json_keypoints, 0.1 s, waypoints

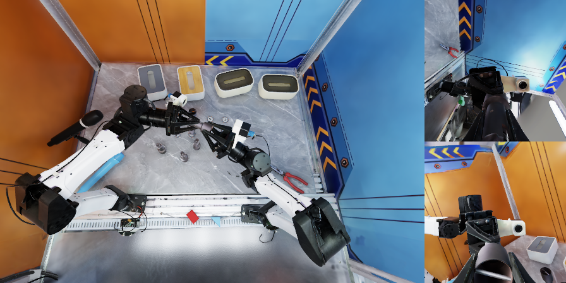R 248 -30 314, 41 84 35, 90 -32 -30, 36. L 263 16 314, -1 -99 -10, 20 -10 98, 24. Camera 15 -35 849, 34 -2 -94, 9 -99 5
{"right": {"points": [199.1, -131.0, 271.9, 223.0, -20.9, 321.8, 273.3, -38.5, 305.3]}, "left": {"points": [263.7, 135.0, 326.1, 267.4, 13.4, 335.7, 258.6, 17.9, 292.4]}}

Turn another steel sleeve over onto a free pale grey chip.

{"right": {"points": [198.8, -131.2, 271.3, 227.8, -23.2, 320.0, 267.3, -36.9, 307.1]}, "left": {"points": [264.2, 135.9, 325.7, 270.7, 12.3, 353.2, 254.9, 20.7, 273.6]}}
